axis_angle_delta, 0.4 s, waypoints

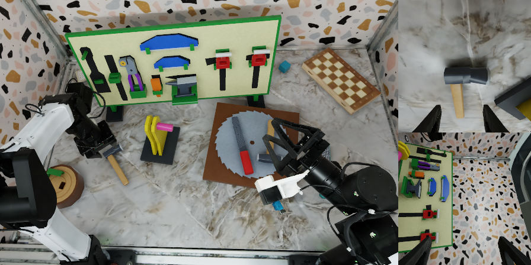R 235 -128 346, 69 72 10, -8 -6 100, 84. L 316 319 64, -3 -10 -99, 56 -82 7, 49. Camera -13 -21 860, 44 7 -90, 3 -100 -6

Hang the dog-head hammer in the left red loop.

right position: 0.0 0.0 0.0
left position: -1.5 -0.1 0.0; rotation: -0.22 0.93 0.29 4.3; gripper: 4.9
